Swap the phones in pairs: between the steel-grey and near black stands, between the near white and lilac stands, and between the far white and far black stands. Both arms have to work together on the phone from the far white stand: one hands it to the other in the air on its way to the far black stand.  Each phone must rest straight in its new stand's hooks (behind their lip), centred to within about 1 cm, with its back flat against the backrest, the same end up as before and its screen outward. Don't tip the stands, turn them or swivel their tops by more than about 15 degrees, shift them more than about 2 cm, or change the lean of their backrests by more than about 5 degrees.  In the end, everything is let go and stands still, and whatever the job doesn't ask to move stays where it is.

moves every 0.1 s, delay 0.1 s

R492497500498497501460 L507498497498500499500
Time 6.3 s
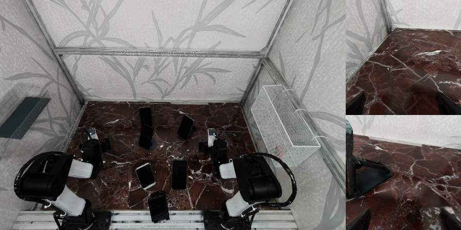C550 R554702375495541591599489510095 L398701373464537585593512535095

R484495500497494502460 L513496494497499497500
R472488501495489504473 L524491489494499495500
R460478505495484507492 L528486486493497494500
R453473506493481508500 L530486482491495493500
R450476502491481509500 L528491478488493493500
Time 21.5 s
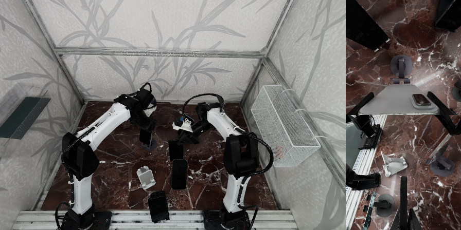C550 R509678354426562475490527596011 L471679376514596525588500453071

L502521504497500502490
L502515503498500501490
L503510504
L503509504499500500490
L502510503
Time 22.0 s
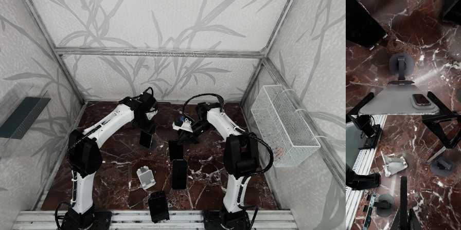C550 R509678354426562475490527596011 L471686376511597521588500453071

L502510503498500501490
L502509503
L502506502
L502504503
L502504502500500500490
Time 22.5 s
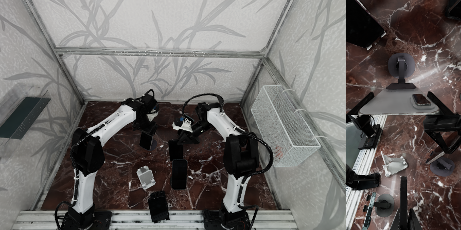C550 R509679354426562475490527596011 L471689377510598519588500453071

L501504501
L501504501
L500502501
hold
hold
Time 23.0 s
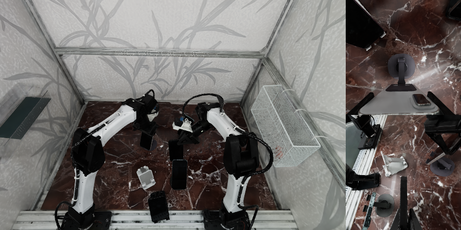C550 R509679354426562475490527596011 L471690377510598518588500453071

hold
L501501501500500500525
L501501501500500500525
L500501501500500500517
hold
hold
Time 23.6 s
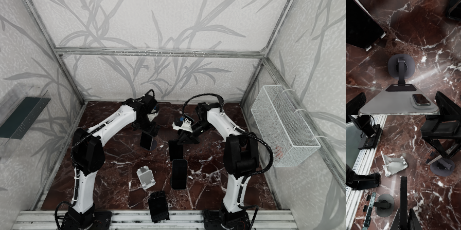C550 R509679354426562475490527596011 L471690377510598518588500453095

hold
R495494499499499501490 L499489498
R491489499498498502490 L498478496
R483479498497496504490 L496463492
R475470496497495506490 L493454488
R469465491496493508490 L490463490499503495500
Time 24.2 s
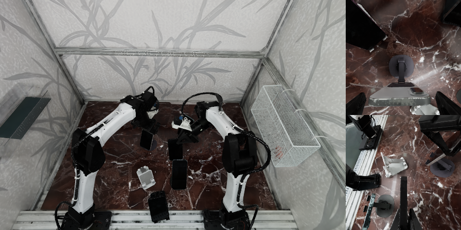C550 R507676355426561472487528595011 L472682378511597521588500453095

R467465487495493508490 L488475494500506490500
R469468484495493508490 L484487501501510485500
R471471482495494507490 L483485510504512480500
R475474479496494506490 L486482521508514475500
R477476478497494506490 L490482526510515473500
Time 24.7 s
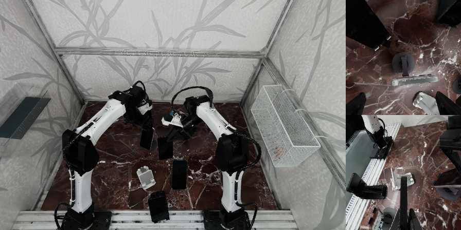C550 R495667350425555463475528593011 L464679381526595518585486449095

R480480473498494505490 L492485527511516472500
R481481469499494505490 L493487527511517472500
R482483466500493504490 L494490527512518472500
R482482464502493505490 L494496527511518472500
R480483467505493505490 L495502527510517472500
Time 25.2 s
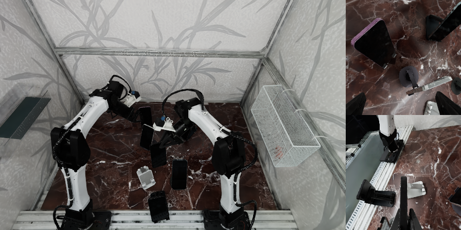C550 R488666341428552454466532589011 L456678392553582522573470438095

R478487470505493505490 L496502526510517472500
R477492475506493505490 L496496526512516471500
R477498479506494504490 L497490526514516470500
R482503481507495503490 L497490523515515470500
R485505482508496503490 L496491521514514470500
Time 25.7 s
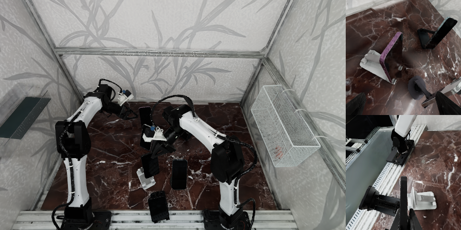C550 R479668328433553447456529585011 L449685405579559519551455427095

R491506483509498502490 L497492516513513471500
R494505487510499502490 L498491513512511473500
R497504491511500501490 L500489507510510476500
R497499497511500502490 L502485502508508481500
R496499502509500502490 L502484500507507483500
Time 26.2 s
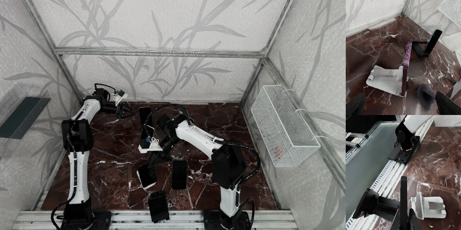C550 R477674322436555447453527584011 L446689413592536516532453418095

R495499505508500502490 L501486498505506485500
R495500505507500501490 L499489499504505485500
R496502505506500501490 L497493499503504486500
R496504505505500500490 L497494498502504486500
R495506505504500500490 L497492499503504486500
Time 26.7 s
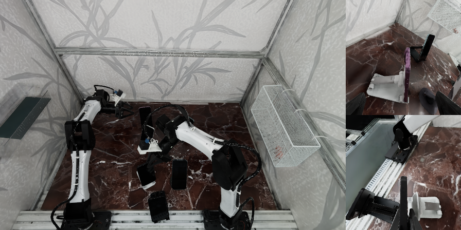C550 R476675323435556449453523585011 L446689414596525514524454414095

R496507505503500499490 L498490499503503487500
R496507504503500499490 L499489496502503489500
R497504503503500499490 L499488495501502491500
R497502502504500500490 L500490496501502492500
R498501502504500500490 L499491496500501493500
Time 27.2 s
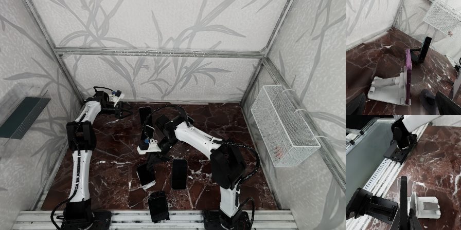C550 R475677324435556449453523585011 L445689415597520513520456413095

R498501502503500500490 L499491496500501493500
L499493496500501494500
L500491498500501496500
L500491499
L501493499
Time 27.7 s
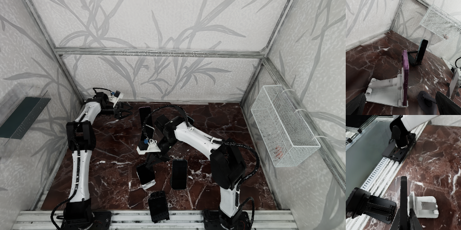C550 R475677324435557450453521586011 L445688414598514512517454413095

L501497499
hold
hold
hold
hold
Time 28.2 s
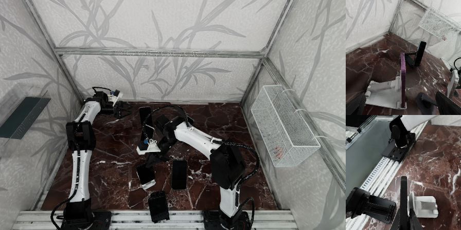C550 R474677324435558450453521586011 L445687414598513511516454413095

hold
hold
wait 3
R498511502499500499490 L500501501500500500460
R495524504498499497490 L500501501500500500460
R494530505497499496490 L500501501500500500473
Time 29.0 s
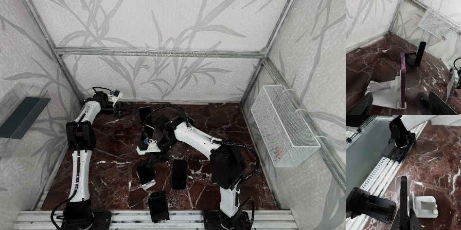C550 R474678324435558450453521586011 L445687414598513511516454413056

R494534505497499495490 L500501501500500500493
R495528505498499496490 L512502501
R497520504 L521503501501500500500
R498515503 L526500501
R498512502 L522482506508500501500
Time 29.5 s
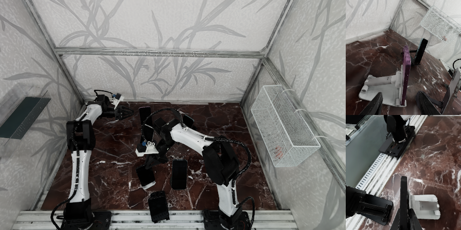C550 R473685325437559449453525585011 L448695411599513510516445418049

R499512501 L518471511512500502500
R500513501498500498490 L513471511511499502500
R500513501498500498490 L512478507507498501500
R500513501498500498490 L511484505504498501500
R499512501 L513484504504499501500
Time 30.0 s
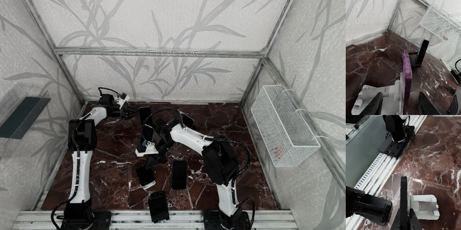C550 R473686326437559449453524585011 L454693414599513510515451414049

R499512501 L513481505506499502500
R499512502 L512482504505499501500
R499512502 L511483504505498501500
R499510501 L508483503504498501500
R500505501 L506480503505498501500
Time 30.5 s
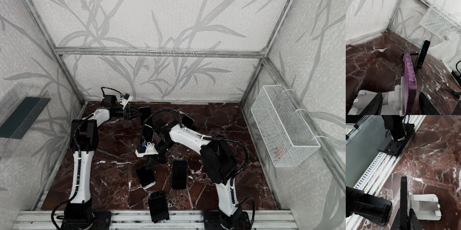C550 R472689326438559447454527584011 L458694414599513510515450415049

L504478503506498501500
L503479502506499501500
L502479502506499502500
L502479501505499502500
L502480501505499501500
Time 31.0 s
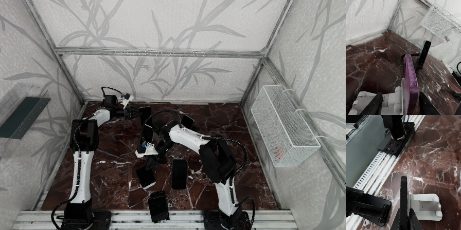C550 R472689326438559447454527584011 L458693415599513511516450415049

L502484501505500501500
L501493501
L500504501
L500507501
L500506501
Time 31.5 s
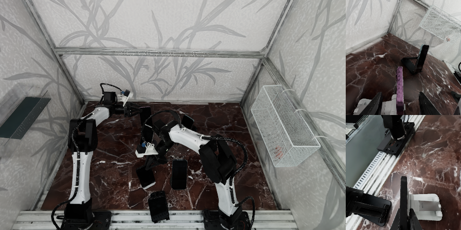C550 R472689326438559447454527584011 L459687415598513512517455412049

L500506501
L500506501
L500507500
L500507500
L500508500
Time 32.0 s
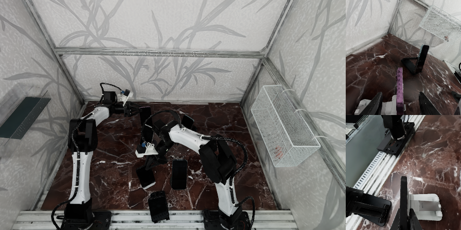C550 R472689326438559447454527584011 L459687415598513512517456412049

L500507500
L500507500
L500504500
hold
hold
hold
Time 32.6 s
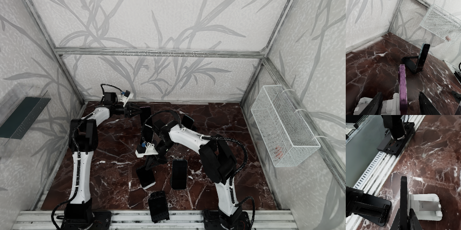C550 R472689326438559447454527584011 L459689415598514512517455413049

R500500500500499500538 L500499500500500500460
R500500500500499500538 L500499500500500500460
R500500500500500499526 L500499500500500500472
L499500500500499500492
L499501500500499500493
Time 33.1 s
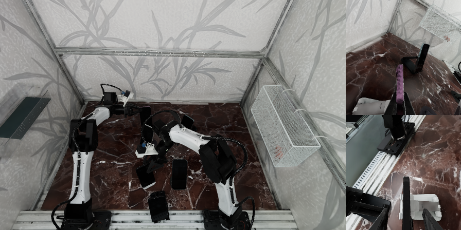C550 R472689326438559447453526584048 L459688415598513511516455412008

L499501500500499500493
L499501500500499500493
R507493507 L500496499500500500493
R515486513 L500492499501500500493
R522479518 L500487499501501499493
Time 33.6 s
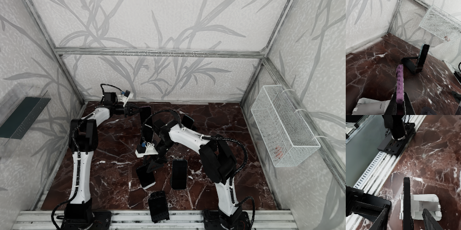C550 R473688326438559447453526584048 L459688415599513511516455412008

R530478521 L500483499502501499493
R528484515498498498500 L500481499
R528486510497501500500 L500473500
R528486509497505503500 L499466500
R531481513497509506500 L499453501
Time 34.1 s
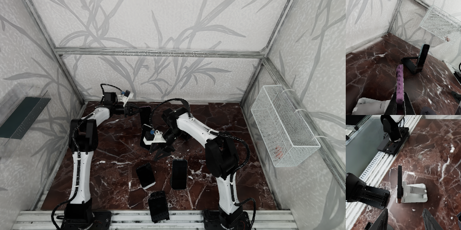C550 R482679337435558451456524587048 L459688416598513512517454413008

R533473516498512510500 L499442501504502499493
R529466514499512512500 L508438492506503498493
R525464511500511513500 L517440482507503497493
R518469507499509511500 L522448475507504497493
R517473505499508511500 L529446473509504497493
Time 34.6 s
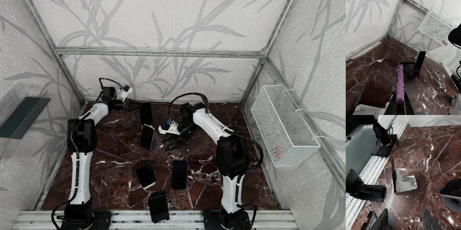C550 R494672346424553463469520593048 L461678415598514512517453413008

R517475505498508510500 L531444474512504497493
R519475506499509511500 L530444472513503496493
R513478503499507509500 L521450480512503497493
R513477502499507509500 L522453480513502496493
R513476505500507510500 L523455477513501496493
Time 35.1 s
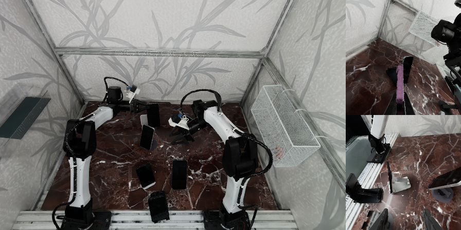C550 R501667351416547472479518596048 L473669405599512508512457411008

R517474507500508511500 L528457471512501496493
R514478505499507509500 L524456477512502496493
R514477504500507509500 L523454475515502496493
R514475504500507510500 L520457472515501495493
R517472506500508511500 L523461466515500495493
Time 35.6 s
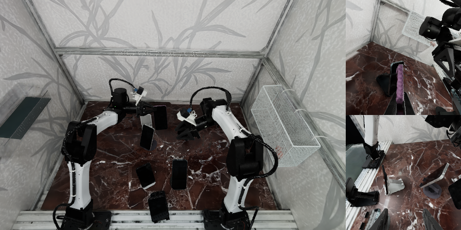C550 R507661356410540482487516598048 L484665395599509506509461408008

R513475504500507509500 L518462474514500495493
R510477503500506508500 L516462470515500494493
R507477501501504508500 L510463467516500493493
R508477502501505508500 L509466460517500493493
R505480500501503507500 L506466457518500493493
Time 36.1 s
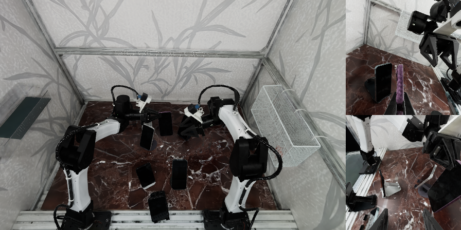C550 R512658360407535489494516598048 L490664381600507505507466406008

R504481499502503506500 L503467456518500493493
R500483497502501505500 L499469460517500493493
R499484496502501505500 L497470469516499493493
R499485496502501504500 L501473475515499494493
R499485496502501504500 L504475480513499495493
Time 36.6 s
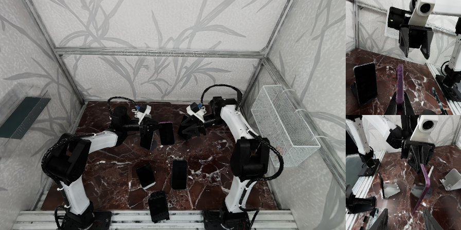C550 R514656360406533491496516599048 L491662366600503504504474403008

R499488496501500504500 L506476482512499495493
R500494498 L505476485511499495493
L504477488511499495493
R500502500 L503476490510499495493
R500503501 L502476491510499496493
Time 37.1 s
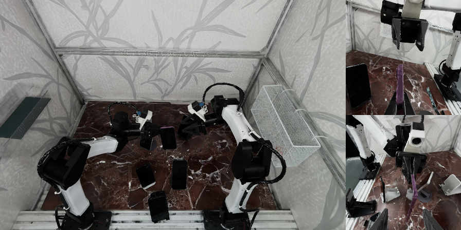C550 R513652359405530492496514599048 L493663361600502503503476403008

R500504501 L502476490510499496493
R500504501 L502477490510499496493
R500503501 L502478492509499496493
R500503501 L501478495509498496493
R500503501 L500477497510498495493
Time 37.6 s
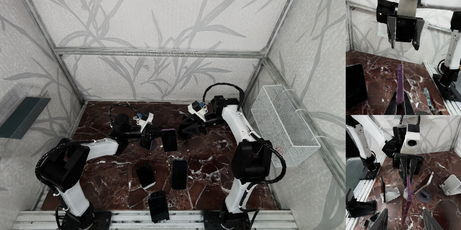C550 R513652359405529491495514599048 L495663358600502503503476403008

R500503502 L499476498510498495493
R500502501 L499476498510499495493
L499476498509499496493
L499479498508500496493
L500485498506500497493
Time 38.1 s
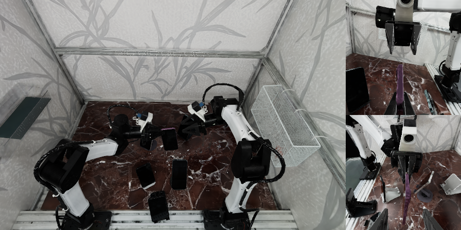C550 R513653359405529491495515599048 L494659357600499504504482402008

L500492500503500499493
L501498501
hold
hold
hold
hold
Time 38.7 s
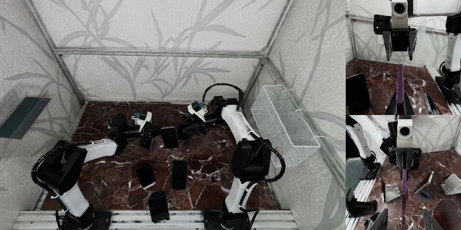C550 R513653359405529491495515599048 L494658357600498504503484401008

hold
hold
hold
hold
hold
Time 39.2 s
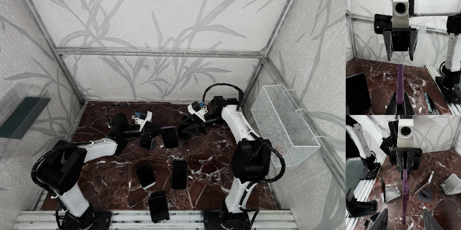C550 R513653359405529491495515599048 L495658357600499504503484401008

R489503499
R481505499
R477507498499501500500
R475503496
R480500499
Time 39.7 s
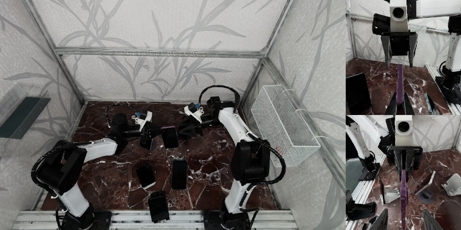C550 R509656359405529491495517598048 L495657357600499504503484401008

R484499501
R487501501
R488502499
R489501499
R489501499
